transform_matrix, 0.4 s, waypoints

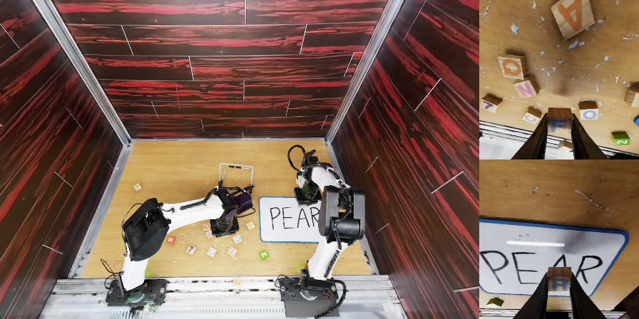R 315 -342 52, -6 0 -100, 8 -100 0, 28. L 191 1 49, -6 7 -100, 21 -97 -8, 28. Camera -102 -57 908, 61 -1 -79, -1 -100 0
right matrix: 0.995 0.076 -0.057 0.315 0.076 -0.997 -0.005 -0.342 -0.057 0.000 -0.998 0.052; gripper: 0.028
left matrix: 0.976 0.209 -0.055 0.191 0.213 -0.974 0.074 0.001 -0.038 -0.084 -0.996 0.049; gripper: 0.028

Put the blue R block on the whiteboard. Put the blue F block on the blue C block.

right matrix: 0.999 0.050 -0.015 0.258 0.050 -0.999 -0.012 -0.378 -0.016 0.011 -1.000 0.061; gripper: 0.014
left matrix: 0.994 -0.110 -0.010 0.161 -0.110 -0.994 0.017 0.024 -0.012 -0.016 -1.000 0.062; gripper: 0.014
